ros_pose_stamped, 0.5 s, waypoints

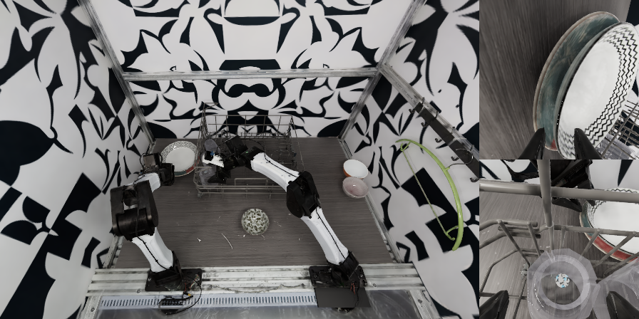R 408 187 134, -2 83 -56, 100 6 5, 86. L 456 387 72, 68 -6 -73, 73 -4 68, 25. Camera -129 63 888, 63 -1 -78, -2 -100 0
right_pose: {position: {x: 0.4076, y: 0.1866, z: 0.1337}, orientation: {x: -0.596, y: -0.651, z: -0.338, w: 0.325}}
right_gripper: {position: 0.0856}
left_pose: {position: {x: 0.4558, y: 0.3872, z: 0.0725}, orientation: {x: 0.681, y: 0.635, z: 0.243, w: 0.272}}
left_gripper: {position: 0.0249}

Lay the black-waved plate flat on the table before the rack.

right_pose: {position: {x: 0.4055, y: 0.1420, z: 0.1589}, orientation: {x: -0.598, y: -0.652, z: -0.334, w: 0.326}}
right_gripper: {position: 0.0866}
left_pose: {position: {x: 0.4753, y: 0.3802, z: 0.0564}, orientation: {x: 0.682, y: 0.630, z: 0.240, w: 0.284}}
left_gripper: {position: 0.0227}
